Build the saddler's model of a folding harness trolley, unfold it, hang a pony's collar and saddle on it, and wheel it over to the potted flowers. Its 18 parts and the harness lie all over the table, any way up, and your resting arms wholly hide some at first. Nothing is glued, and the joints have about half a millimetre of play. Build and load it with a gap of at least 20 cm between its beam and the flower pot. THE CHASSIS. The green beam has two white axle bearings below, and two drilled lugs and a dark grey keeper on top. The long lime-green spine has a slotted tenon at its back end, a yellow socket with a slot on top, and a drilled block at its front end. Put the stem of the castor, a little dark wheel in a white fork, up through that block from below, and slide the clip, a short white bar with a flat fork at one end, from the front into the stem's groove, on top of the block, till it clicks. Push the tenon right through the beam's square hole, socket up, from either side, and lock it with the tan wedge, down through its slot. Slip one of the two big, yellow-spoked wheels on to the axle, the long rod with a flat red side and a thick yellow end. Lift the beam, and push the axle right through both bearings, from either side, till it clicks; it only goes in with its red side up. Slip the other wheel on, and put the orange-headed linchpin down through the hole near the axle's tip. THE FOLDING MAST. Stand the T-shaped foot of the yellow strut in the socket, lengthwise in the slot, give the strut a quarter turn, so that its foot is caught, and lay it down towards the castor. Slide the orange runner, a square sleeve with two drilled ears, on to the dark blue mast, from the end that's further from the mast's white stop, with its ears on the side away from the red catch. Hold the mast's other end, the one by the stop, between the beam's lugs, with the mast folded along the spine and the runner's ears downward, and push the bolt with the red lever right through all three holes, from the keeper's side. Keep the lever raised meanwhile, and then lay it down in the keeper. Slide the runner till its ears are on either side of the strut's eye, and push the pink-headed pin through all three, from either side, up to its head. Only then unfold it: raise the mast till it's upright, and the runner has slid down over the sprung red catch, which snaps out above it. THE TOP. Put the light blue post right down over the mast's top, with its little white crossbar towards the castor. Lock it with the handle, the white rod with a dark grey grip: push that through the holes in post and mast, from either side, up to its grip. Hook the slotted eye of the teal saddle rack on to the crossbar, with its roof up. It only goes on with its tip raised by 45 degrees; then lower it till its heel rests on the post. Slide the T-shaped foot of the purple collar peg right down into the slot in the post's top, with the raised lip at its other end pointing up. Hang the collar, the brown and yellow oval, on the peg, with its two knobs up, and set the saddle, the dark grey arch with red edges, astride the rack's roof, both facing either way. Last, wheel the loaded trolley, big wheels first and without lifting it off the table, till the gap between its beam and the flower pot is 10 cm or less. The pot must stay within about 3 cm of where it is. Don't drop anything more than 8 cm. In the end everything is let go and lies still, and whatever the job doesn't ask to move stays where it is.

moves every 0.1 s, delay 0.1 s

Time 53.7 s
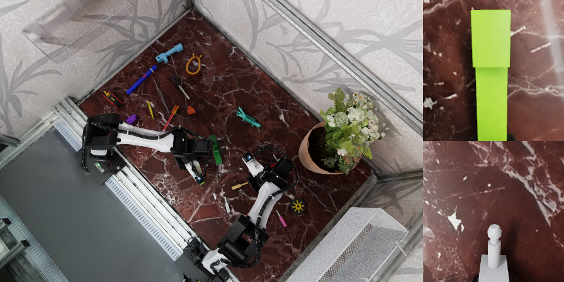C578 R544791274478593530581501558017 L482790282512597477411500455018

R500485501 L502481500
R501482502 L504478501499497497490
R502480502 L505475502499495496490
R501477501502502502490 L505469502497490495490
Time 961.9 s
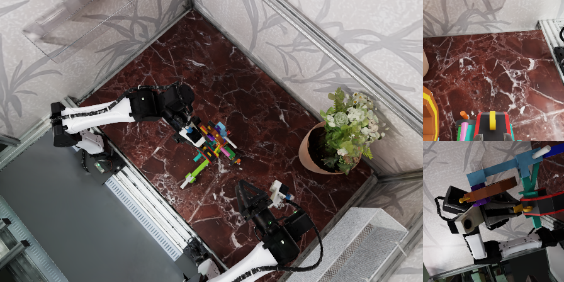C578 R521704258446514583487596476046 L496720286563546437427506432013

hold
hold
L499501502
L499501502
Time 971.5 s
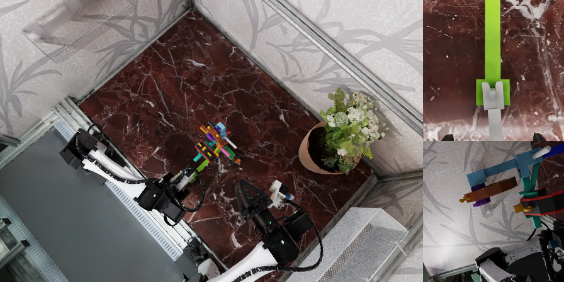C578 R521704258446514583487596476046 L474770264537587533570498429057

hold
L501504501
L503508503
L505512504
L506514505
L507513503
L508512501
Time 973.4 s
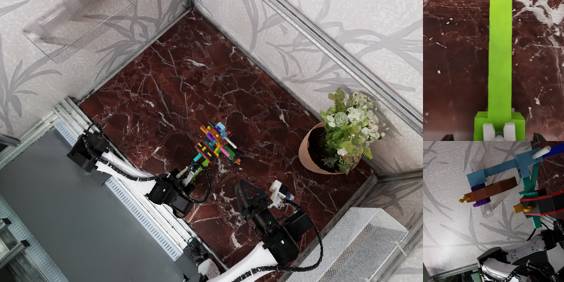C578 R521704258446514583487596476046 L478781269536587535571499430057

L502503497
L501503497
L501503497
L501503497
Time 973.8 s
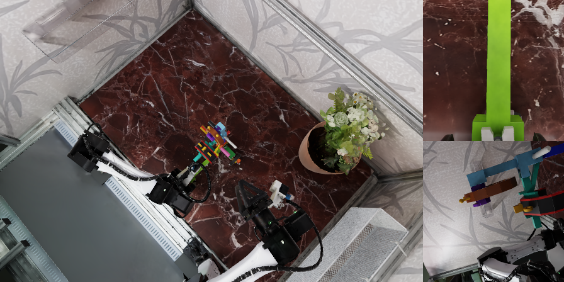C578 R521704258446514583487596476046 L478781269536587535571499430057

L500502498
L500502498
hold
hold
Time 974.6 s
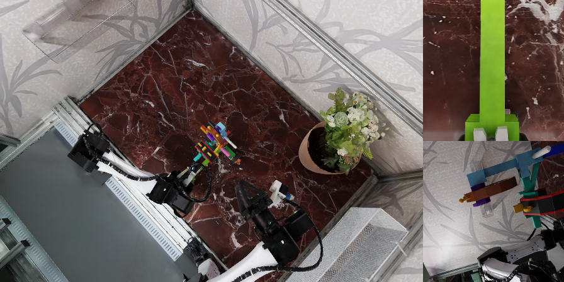C578 R521704258446514583487596476046 L478782268536587533570498429034

L500499500500500500467
L500499500500500500467
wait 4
R501501497499500496500 L500499500500500500507
R502501493498500493500
R503507491495500487500
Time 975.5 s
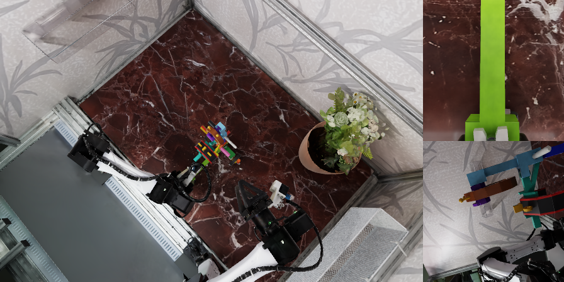C578 R520704258446514583488596476046 L478782268536587533570498429034

R503514490493501482500
R502522488490500479500
R502525486490500476500
R504526484490500474500
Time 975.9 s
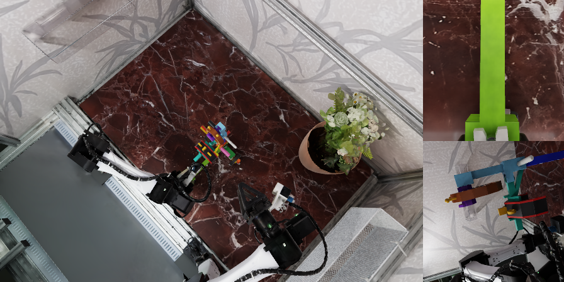C578 R522707255449526582503596471046 L478782268536587533570498429034

R506528483489500473500
R508531482489500473500
R511533482488499473500
R513533481488499473500
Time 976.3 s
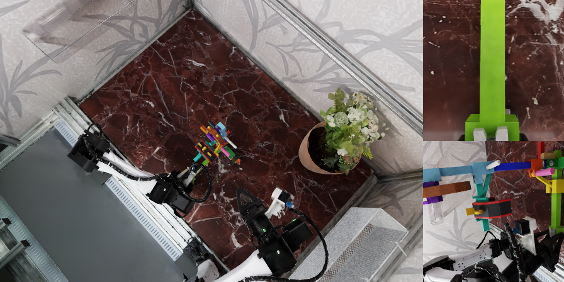C578 R522714251457545579525589463046 L478782268536587533570498429034

R515532481488499473500
R516532479488499473500
R517531479487499473500
R519529478487499473500
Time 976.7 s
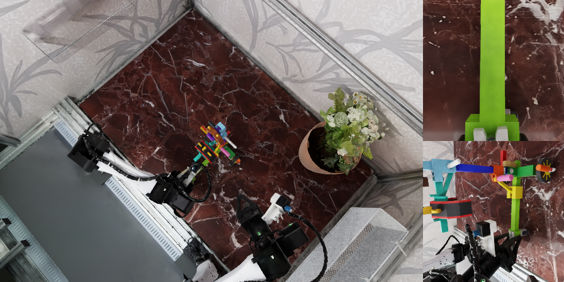C578 R525722246469561572545577454046 L478782268536587533570498429034

R521528478487498473500
R522527477486498473500
R523526476485498473500
R523524475485498473500 L502501503500501500500
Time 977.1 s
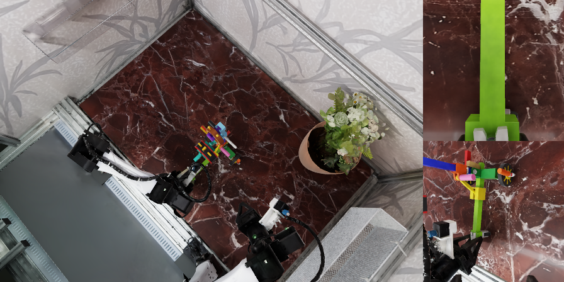C578 R529730240483575564562558448046 L478782268536587533570498429034

R523522475485498474500 L503502507500502500500
R524520474484499474500 L502502510500503500500
R525518474484499474500 L501502512500505500500
R525515475483499475500 L499503513500506500500
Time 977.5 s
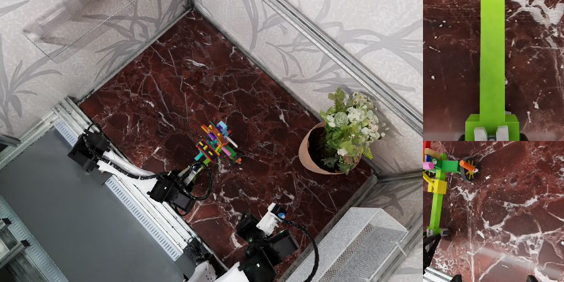C578 R533737233500585553574535443046 L479782270536587533569498428034

R524513476483499476500 L497503513500507500500
R521511480485500479500 L497503516500508500500
R518510483487500482500 L497503518500509500500
R514505489491500487500 L498503520500510500500
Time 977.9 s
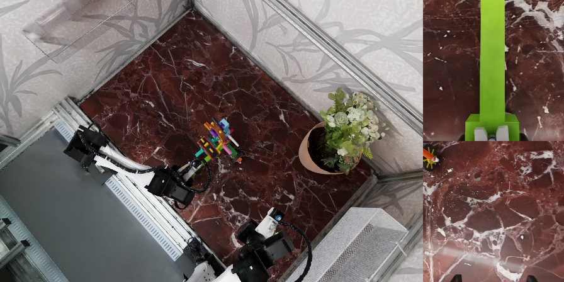C578 R538741227516590540580512441046 L479782274538587530564498423034

R511502493494500491500 L499502521501511500500
R508500497497500494500 L499502520501511500500
R506501498498500496500 L499502520501511499500
R504501499498500496500 L499503519501511499500
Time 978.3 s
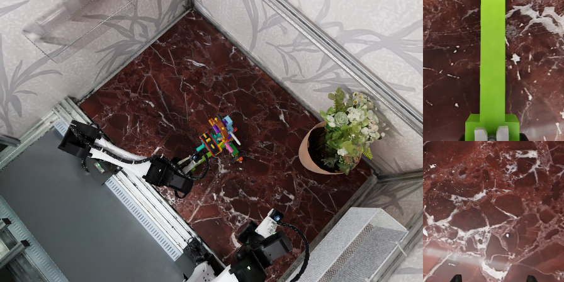C578 R540742225522591536580504441046 L478782280540588526556499417034

R504501499498501497500 L500502519501511499500
R503500499 L501502519501511499500
R502499499 L501502519501511499500
L502502519500511499500
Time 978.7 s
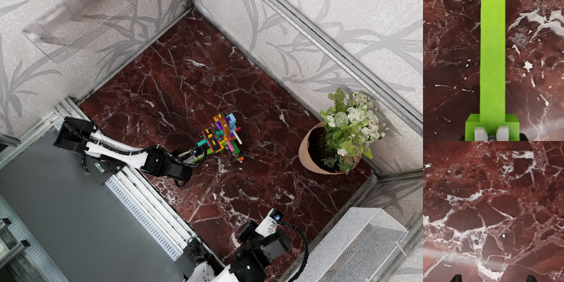C578 R540742224524591534581501441046 L478782286543588522547499412034

L502502518500511499500
L503502518500511499500
L503502518501511498500
L503503517501511498500
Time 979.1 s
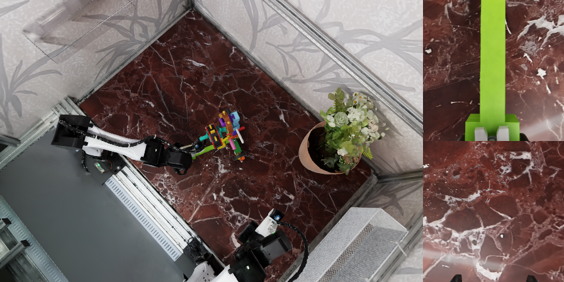C578 R541742224525591534580500441046 L479782292544588517537499407034

L504502517500511498500
L505502517500511498500
L505502517500511498500
L505502516500511498500
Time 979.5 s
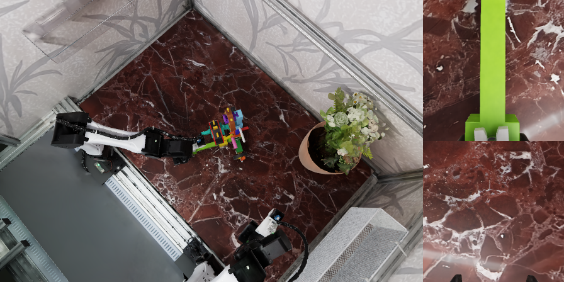C578 R541742224525591534580500440046 L481782297546588512527499404034

L506502516500512498500
L507502516501512498500
L509502516501511498500
L511502515501511498500
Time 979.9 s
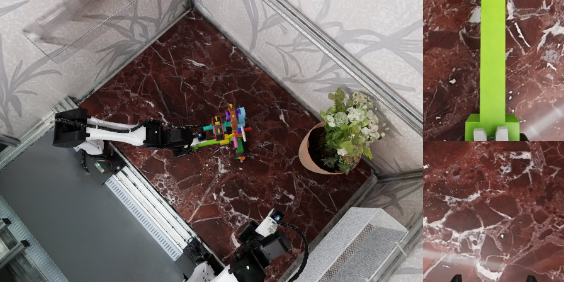C578 R541742224525591534580500440046 L482782303547588506517498401034

L512502516501511498500
L513502516501512498500
L514502516501512498500
L516501515501512498500
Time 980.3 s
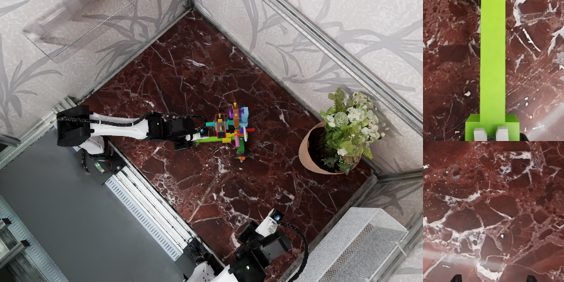C578 R541742224525591534580500440046 L484782308547588501506498400034

L517502514500511498500
L520502514500511498500
L521502513500511498500
L524501512500511498500
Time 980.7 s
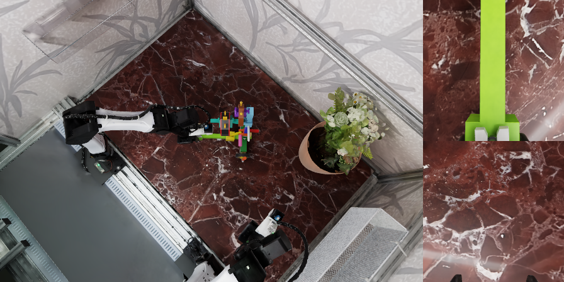C578 R541742224525591534580500440046 L488782313547588497495499400034

L526502511500511498500
L526502509499509499500
L525502506499508498500
L521502503499506499500
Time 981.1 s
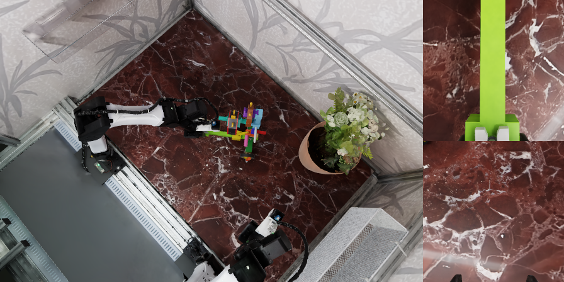C578 R541742224525591534580500440046 L495782317547588493485500401034

L514502501499504499500
L512502499498503499500
L511502498498502499500
L513502498498502498500
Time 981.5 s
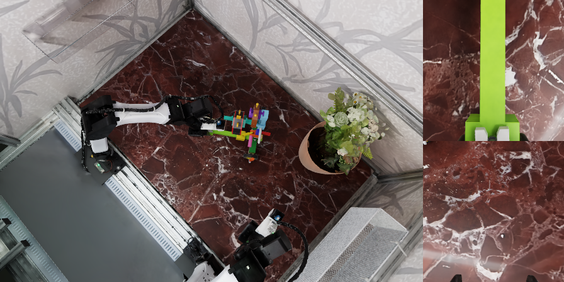C578 R541742224525591534580500440046 L499782318546588491482500402034

L513502497498503498500
L514502497499503498500
L515502496499503498500
L512502496498502498500
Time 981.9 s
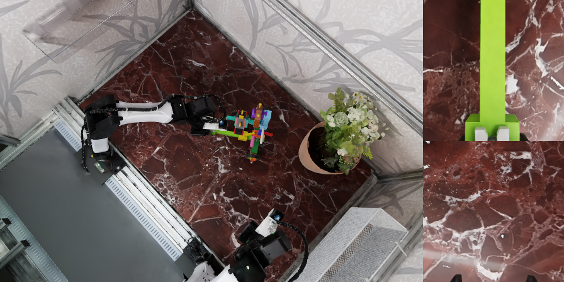C578 R541742224525591534580501440046 L501782318546588490480500402034

L509502496
L507502496
L507502495
L507502496
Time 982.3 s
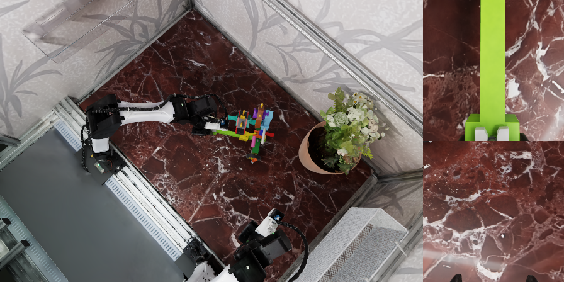C578 R541742224525591534580501440046 L502782318546588490479500402034

L506502497
L505502497
L504502497
L503502498
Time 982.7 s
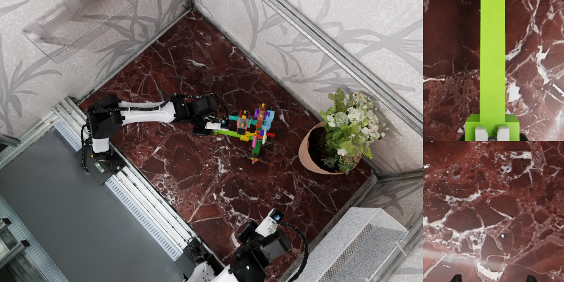C578 R541742224525591534580501440046 L503782318547588490479500402034

L501502498
L500502498
L498502498
L498502498
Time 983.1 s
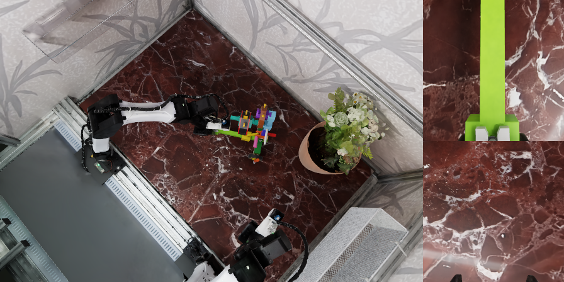C578 R541742224525591534580501440046 L505782318548587489479500402034

L497502498
L497502499
L497502499
L497502499
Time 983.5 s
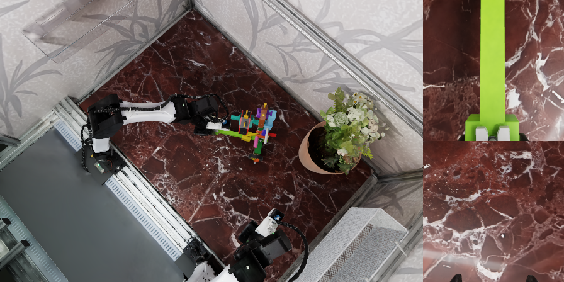C578 R541742224525591534580501440046 L505782318548587489479499402034

L497502499
L506502498500501502500
L515502498
L523501497500502501500
L524501496
L523501495
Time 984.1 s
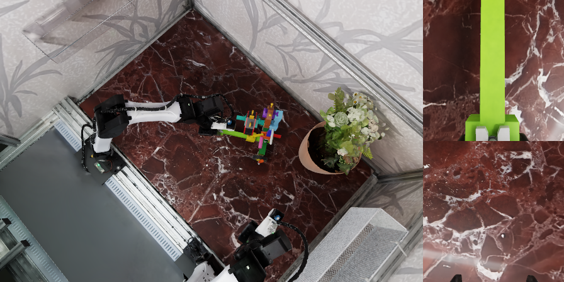C578 R541742224525591534580501440046 L511782318549586487477499403034

L523501495501501502500
L521501495
L517502495
L513502496502500503500
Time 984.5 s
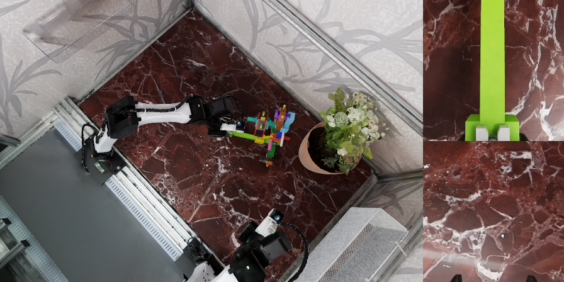C578 R541742224525591534580501440046 L519782316549586486476498403034

L506502498502500503500
L504502499502500503500
L502502499502500503500
L504502499502500503500
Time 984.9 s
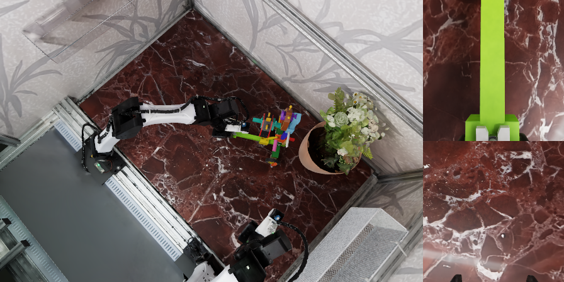C578 R541742224525591534580501440046 L523782315549586486476497403034

L503502499503500503500
L504502499503500502500
L504502499503500502500
L504502499503501502500
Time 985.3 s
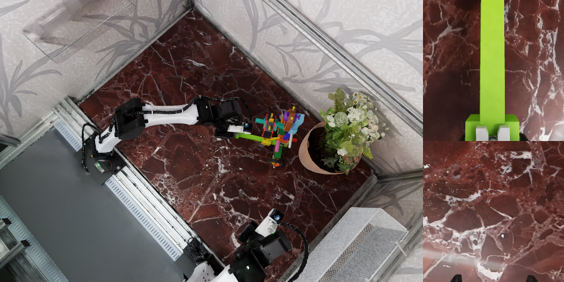C578 R541742224525591534580501440046 L526782314549586486476497403034

L502502500503501502500
L500502501503501502500
L498502501503501502500
L498502501503501502500
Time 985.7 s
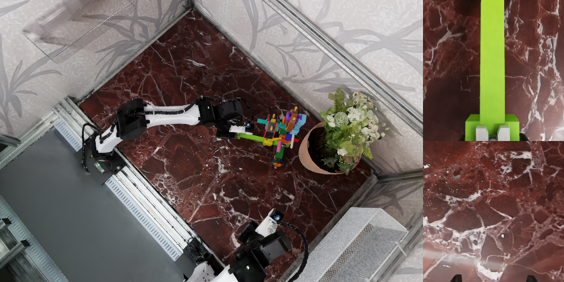C578 R541742224525591534580501440046 L527782314549586485476497403034

L498502501503501502500
L498502501503501502500
L498502501503501502500
L497502501503501502500
L497502502
